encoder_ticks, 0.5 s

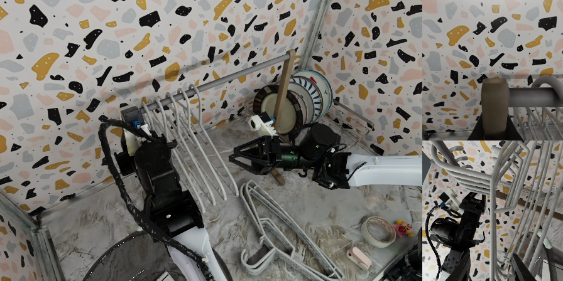R joints 33 107 76 39 -26 80, 427 58 339, 51 85 14, 30 -2 -96, 46. L joints -7 105 99 4 -2 0, 568 249 416, 100 -7 -1, -7 -100 -1, 17. Camera 134 338 870, 52 -37 -77, -56 -83 1
2422,3268,2915,2496,1749,2955,46,1965,3239,3170,2096,2020,2053,17

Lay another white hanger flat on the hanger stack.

2442,3312,2992,2458,1768,2950,47,1965,3239,3170,2096,2020,2053,0
